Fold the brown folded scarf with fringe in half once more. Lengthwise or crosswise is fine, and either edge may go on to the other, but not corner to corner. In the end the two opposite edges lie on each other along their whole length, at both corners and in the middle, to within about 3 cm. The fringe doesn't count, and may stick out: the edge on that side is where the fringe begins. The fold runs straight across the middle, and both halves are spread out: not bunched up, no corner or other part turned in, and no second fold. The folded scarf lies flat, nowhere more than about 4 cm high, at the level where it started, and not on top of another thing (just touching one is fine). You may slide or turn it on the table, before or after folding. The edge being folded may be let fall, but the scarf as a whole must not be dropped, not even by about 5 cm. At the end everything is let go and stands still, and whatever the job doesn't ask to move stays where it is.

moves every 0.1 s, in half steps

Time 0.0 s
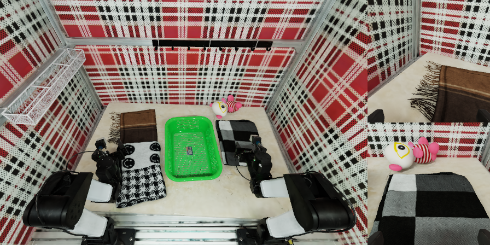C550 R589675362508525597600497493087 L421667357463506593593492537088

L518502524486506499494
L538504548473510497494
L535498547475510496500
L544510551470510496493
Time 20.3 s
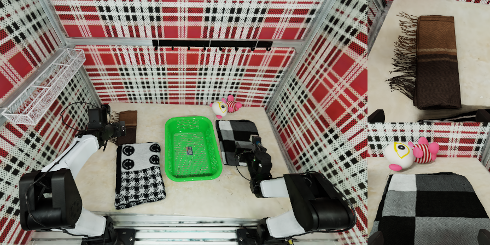C550 R589675362508525597600497493087 L423663377489569571599500515087

L503518501
L501514502
L499510503
L499510503
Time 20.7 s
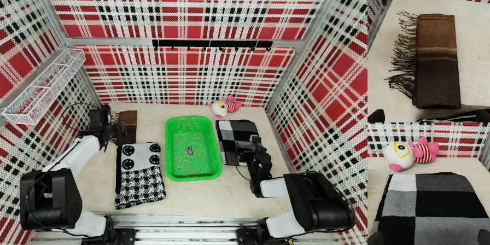C550 R589675362508525597600497493087 L423664377488569571599500516087

L499510503
L498510501
L500508500
hold
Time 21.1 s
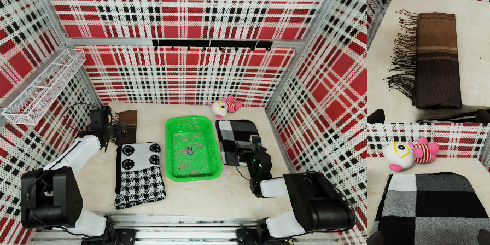C550 R589675362508525597600497493087 L423665377488570571599500516087

hold
hold
hold
hold
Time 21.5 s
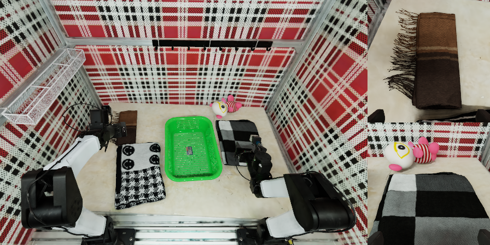C550 R589675362508525597600497493087 L423665377488570571599500516087

hold
hold
hold
hold
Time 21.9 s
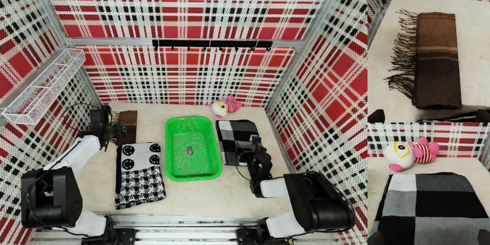C550 R589675362508525597600497493087 L423665377488570571599500516087

hold
hold
hold
hold
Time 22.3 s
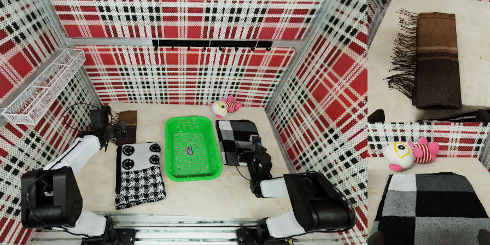C550 R589675362508525597600497493087 L423665377488570571599500516087

done
